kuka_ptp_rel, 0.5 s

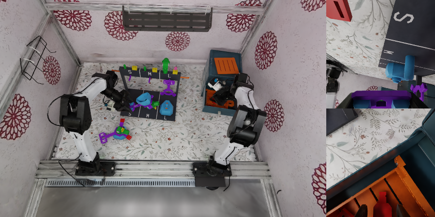R joints -18 102 74 -45 -31 -61, 390 -342 122, 39 41 -82, 74 -67 2, 35. L joints -9 113 85 -68 42 -101, 325 138 117, -17 -65 -74, 98 -2 -21, 63. Camera -150 -33 972, 48 -1 -88, 0 -100 2

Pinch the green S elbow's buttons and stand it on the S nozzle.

R: PTP_REL {A1 5.33, A2 -9.12, A3 3.17, A4 -5.41, A5 -2.90, A6 2.17}
R: GRIP(35.8)
L: PTP_REL {A1 -4.06, A2 -13.80, A3 -12.82, A4 15.78, A5 -1.47, A6 12.49}
L: GRIP(22.2)
